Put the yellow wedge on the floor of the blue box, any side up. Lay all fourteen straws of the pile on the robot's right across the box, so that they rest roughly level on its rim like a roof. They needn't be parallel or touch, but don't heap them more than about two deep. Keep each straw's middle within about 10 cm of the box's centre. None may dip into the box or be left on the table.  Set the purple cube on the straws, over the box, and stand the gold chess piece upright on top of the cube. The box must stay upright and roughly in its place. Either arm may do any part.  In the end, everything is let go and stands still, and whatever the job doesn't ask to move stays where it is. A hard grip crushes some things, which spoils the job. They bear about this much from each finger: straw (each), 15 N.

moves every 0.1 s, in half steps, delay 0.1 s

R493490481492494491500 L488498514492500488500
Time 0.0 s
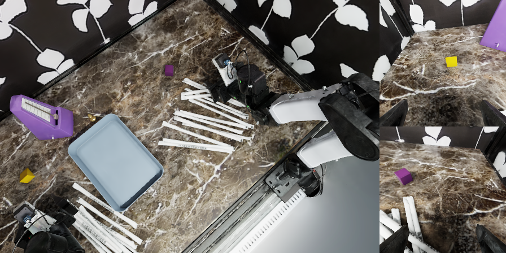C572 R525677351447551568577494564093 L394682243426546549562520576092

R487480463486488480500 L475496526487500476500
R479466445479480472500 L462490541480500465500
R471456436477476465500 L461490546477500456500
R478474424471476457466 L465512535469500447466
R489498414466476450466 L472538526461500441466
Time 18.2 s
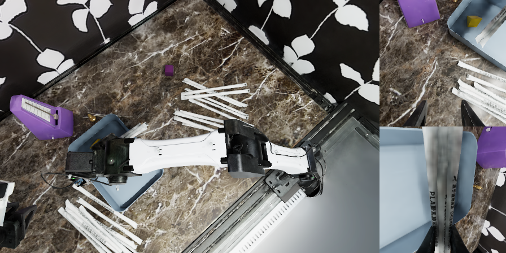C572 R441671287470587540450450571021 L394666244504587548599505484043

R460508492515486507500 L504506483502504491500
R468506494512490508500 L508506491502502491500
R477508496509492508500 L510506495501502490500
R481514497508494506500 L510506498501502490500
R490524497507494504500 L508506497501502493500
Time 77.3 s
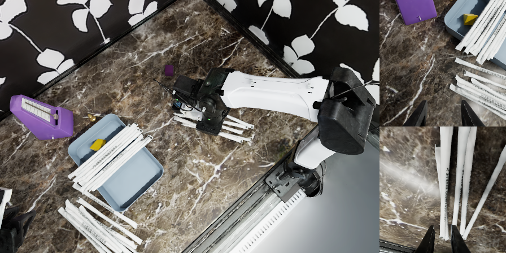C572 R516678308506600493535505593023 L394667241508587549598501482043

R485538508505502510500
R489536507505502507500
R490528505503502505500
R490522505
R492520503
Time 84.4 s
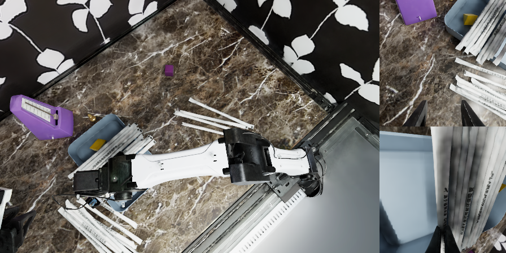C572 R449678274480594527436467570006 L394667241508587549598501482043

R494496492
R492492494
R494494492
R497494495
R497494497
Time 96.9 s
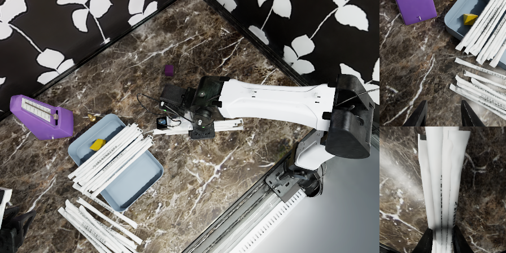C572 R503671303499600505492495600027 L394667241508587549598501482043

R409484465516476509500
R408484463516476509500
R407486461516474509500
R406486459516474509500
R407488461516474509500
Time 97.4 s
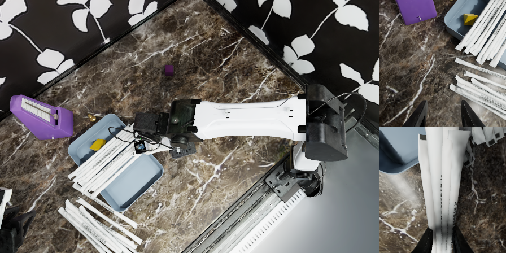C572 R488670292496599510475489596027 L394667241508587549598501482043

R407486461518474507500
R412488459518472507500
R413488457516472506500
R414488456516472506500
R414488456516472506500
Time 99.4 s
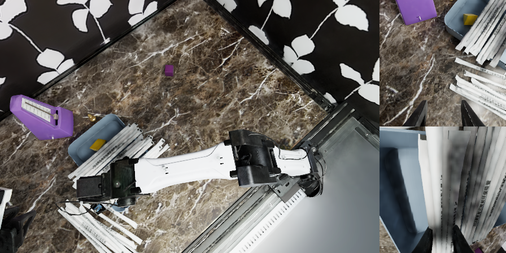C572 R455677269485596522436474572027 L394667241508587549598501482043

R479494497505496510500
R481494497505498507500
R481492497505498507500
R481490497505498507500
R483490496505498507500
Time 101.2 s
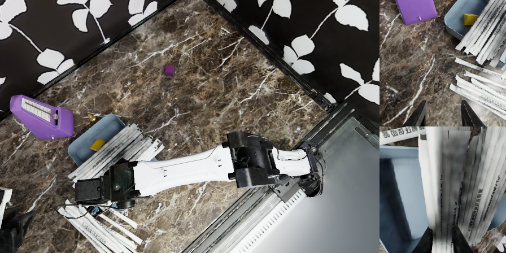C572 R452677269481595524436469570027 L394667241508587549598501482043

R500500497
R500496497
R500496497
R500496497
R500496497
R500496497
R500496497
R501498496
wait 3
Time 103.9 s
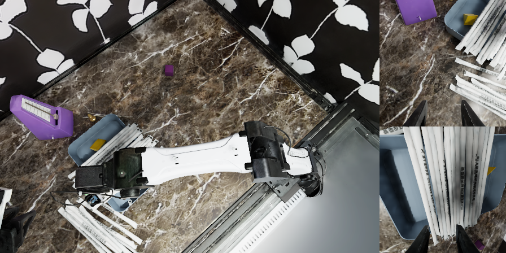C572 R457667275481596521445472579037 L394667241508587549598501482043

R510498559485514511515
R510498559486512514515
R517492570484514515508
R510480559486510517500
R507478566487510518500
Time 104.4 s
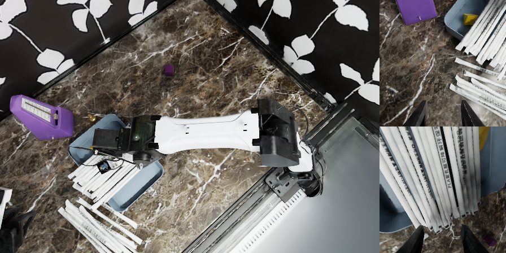C572 R463670290482597517456477587052 L394667241508587549598501482043

R508484565487510518500
R516492571486510517500
R511490552488506514500
R512486560489508517500
R512484563489508517500
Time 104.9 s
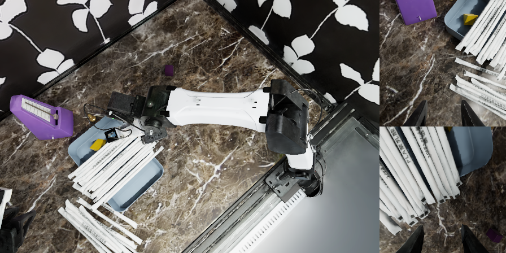C572 R466671304479597513467481592052 L394667241508587549598501482043

R517488572486510517500
R512486557489508517500
R513488561489508517500
R515488560489508517500
R515486568487508518500
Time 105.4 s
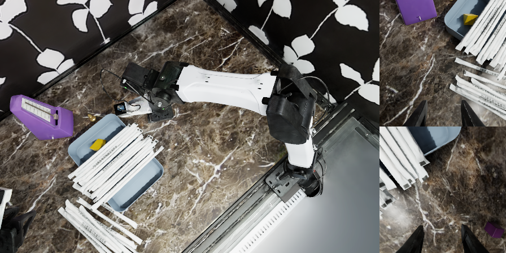C572 R471672319476597509478485596052 L394667241508587549598501482043

R511486554490506515500
R515490560490508515500
R513492561490508515500
R514496570487508515500
R507498556488506514500
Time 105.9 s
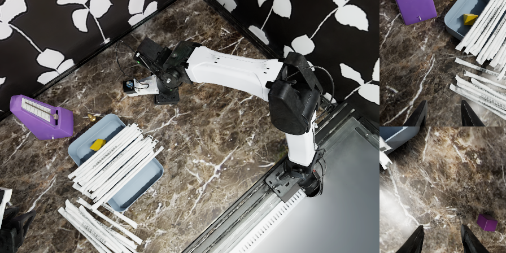C572 R476672332471595505489491599052 L394667241508587549598501482043

R508500565488506514500
R508508565487506512500
R510512572487508512500
R509512555488506511500
R513510550488506508500
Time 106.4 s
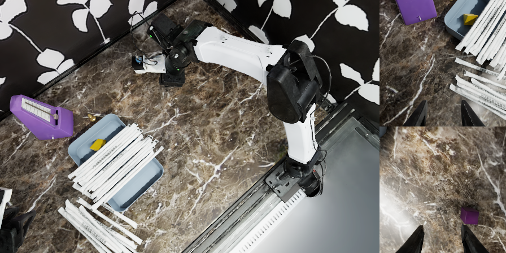C572 R479671346466594503498496600052 L394667241508587549598501482043

R508508541488502508500
R505506541489502509500
R505510531489502509500
R508510525489502507500
R506510521492500506500
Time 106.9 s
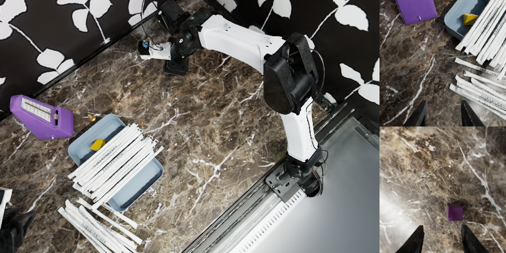C572 R483672356462593501505501600052 L394667241508587549598501482043

R502508520492500506500
R501508517493498505500
R502508520493500505500
R504508520493500505500
R506508518492500506500
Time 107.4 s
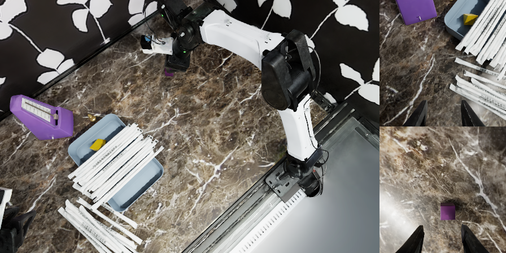C572 R483673360461592501508502600052 L394667241508587549598501482043

R505508512493498505500
R502508507493498505500
R499508502495496503500
R497506500496496505500
R497508500496496505500
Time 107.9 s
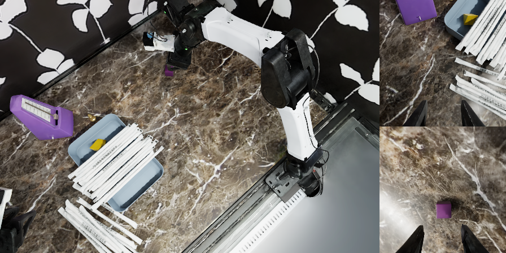C572 R485673362461592500509504599052 L394667241508587549598501482043

R497508500496496505500
R499508502
R499506504
R499504504
hold
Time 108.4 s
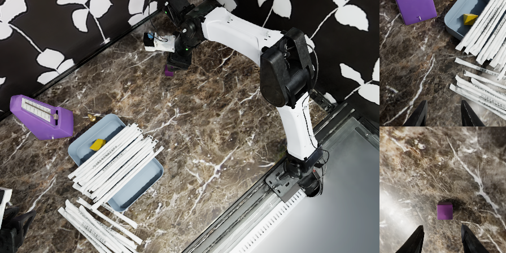C572 R485674362460591497508507599052 L394667241508587549598501482043

R496496502
R499496502
hold
hold
R490516502
R482532506500498500500
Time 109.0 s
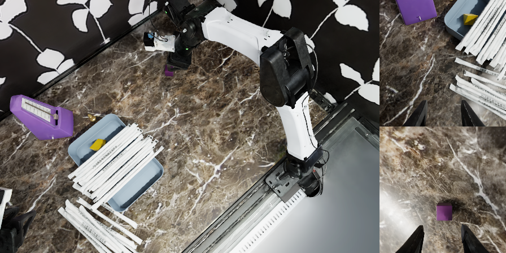C572 R484674362459591497507506600052 L394667241508587549598501482043

R480548504
R485554503
R489546501
R493538499
R497534495
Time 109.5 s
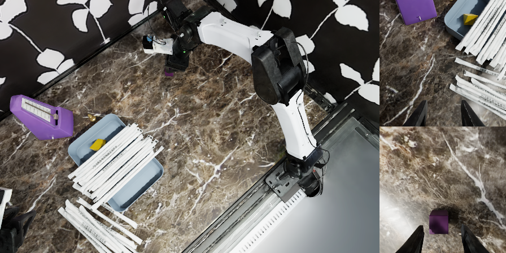C572 R482681364458591498507506600052 L394667241508587549598501482043

R499534492
R502534488
R500536487
R503538487
R502538488
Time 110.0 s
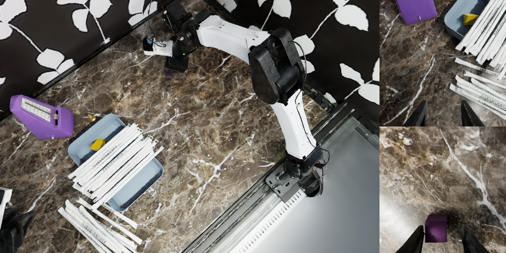C572 R482684365458591499507505600052 L394667241508587549598501482043

R503532487
R500524487
R503520487
R503518487
R505518485
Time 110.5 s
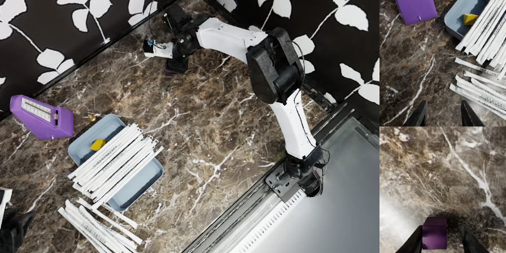C572 R481686365457590499507505600052 L394667241508587549598501482043

R505518485497498495500
R503516487
R501510490
R499506492
R501504496
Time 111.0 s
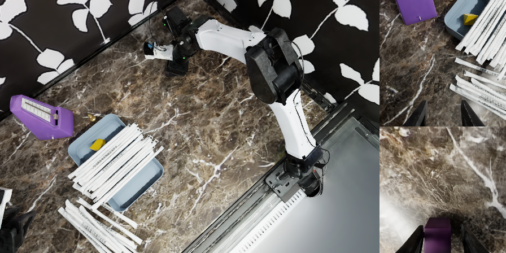C572 R482688364458591498507506600052 L394667241508587549598501482043

hold
hold
hold
hold
hold
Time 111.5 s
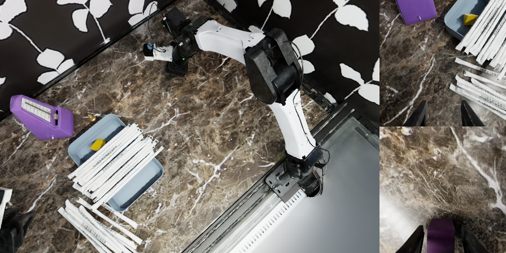C572 R482689363459591497506506600052 L394667241508587549598501482043

hold
hold
hold
R500498503502502501471
R499498502502502501471
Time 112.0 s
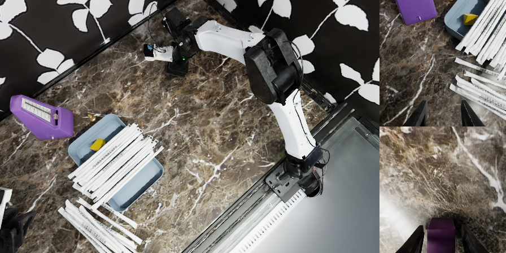C572 R482689363460591497506506600046 L394667241508587549598501482043

R499498502502500501484
R499498502500500503495
R499498502499500502495
R499498502499500502495
R499472502499500502505
R499448502
R495404493
R489364485
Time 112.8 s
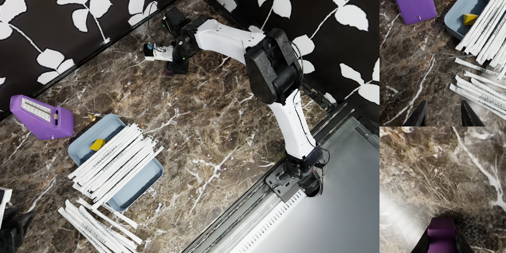C572 R482687363460592496506507600028 L394667241508587549598501482043

R481370460
R473386433
R470404412
R479430435
R484452439
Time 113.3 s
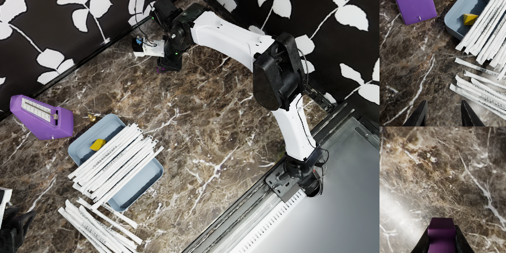C572 R476672355460591496504507600028 L394667241508587549598501482043

R485468437502508501500
R479470427503508500500
R474460444506506505500
R463452445508504509500
R466452445508506509500
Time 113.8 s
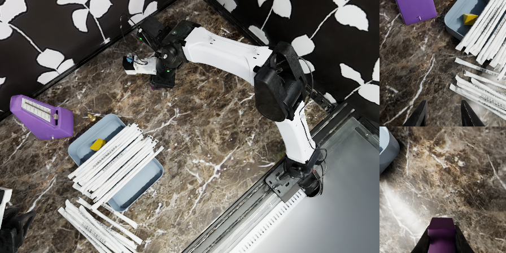C572 R472672341463593493504509600028 L394667241508587549598501482043

R464456435506508508500
R470458448506506508500
R467458443505506510500
R469458444507508511500
R464458435507508511500
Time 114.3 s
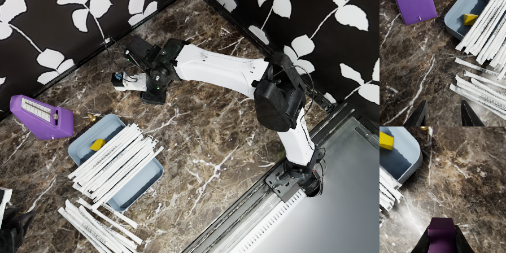C572 R466672328464593494504508600028 L394667241508587549598501482043

R469456447507506511500
R464454446507506511500
R466456447505508510500
R462456436505508510500
R466456447505506510500
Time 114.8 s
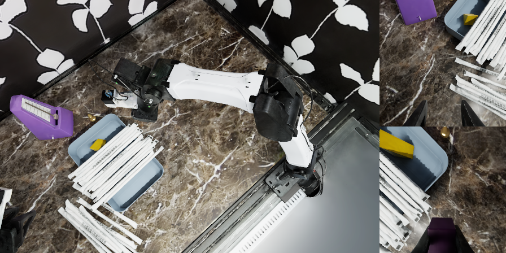C572 R461672315464593495504507600028 L394667241508587549598501482043

R462454446505506512500
R459454449505508512500
R451454440505508512500
R456458450504506511500
R459470447502506510500
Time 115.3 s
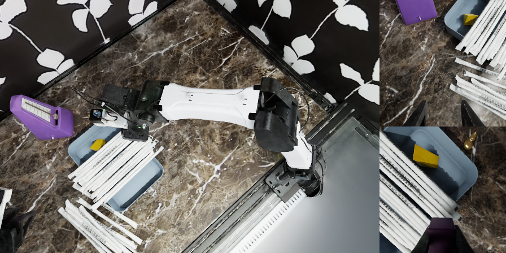C572 R455669301462592496504506600028 L394667241508587549598501482043

R463486445502508504500
R461494438502508501500
R466490447502506501500
R472496453502506501500
R479500466502508501500
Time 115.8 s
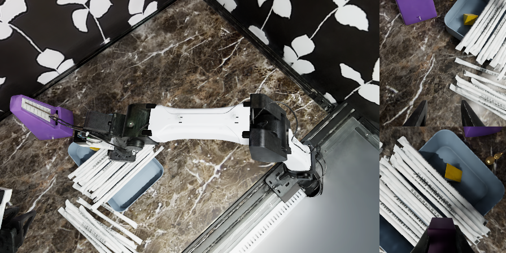C572 R448668288460592496503506600028 L394667241508587549598501482043

R476504472503508503500
R478504471503506503500
R478500476502506504500
R480498486502506507500
R483496496502506507500
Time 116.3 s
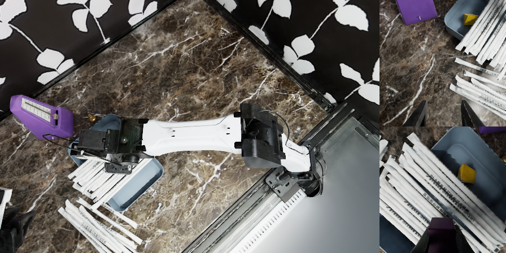C572 R446672281462593496504506600028 L394667241508587549598501482043

R482500500502504507500
R484508500503504505500
R487514500502504504500
R491518498
R491514498
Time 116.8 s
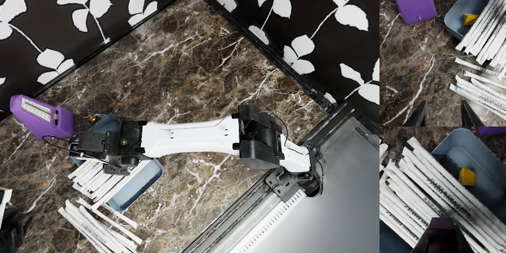C572 R445673281461592497505506600028 L394667241508587549598501482043

R491508498
R491502498
R491498498
R494500498
R494500498
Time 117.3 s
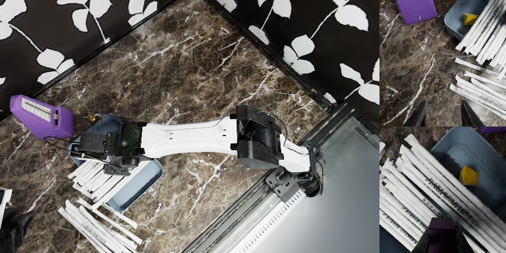C572 R445675281461592497506506600028 L394667241508587549598501482043

R494500498
hold
hold
hold
hold
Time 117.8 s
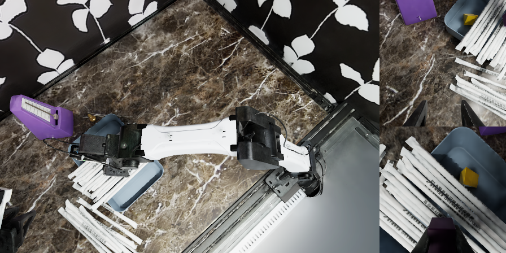C572 R444675281460592498507505600028 L394667241508587549598501482043

hold
hold
R499498502502498501516
R499498502502498501516
R500498500500498500511
hold
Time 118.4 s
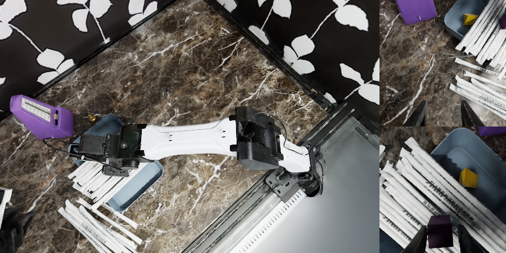C572 R444675281459591498507505600043 L394667241508587549598501482043

hold
hold
R502478501
R502456501
R512430508 L510500519500492500481
R524416515 L520500535498484499481
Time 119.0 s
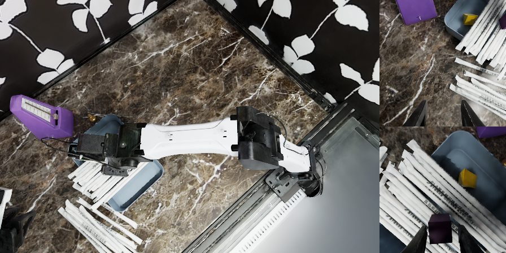C572 R444673281460592498507505600043 L394667241508587549598501482043

R535426517 L523500538498482499490
R556434530 L528494553499476502500
R569430543 L526490562499466504500
R582436554499502507500 L528490571496460505500
R554446541499500510500 L516490553499466504500
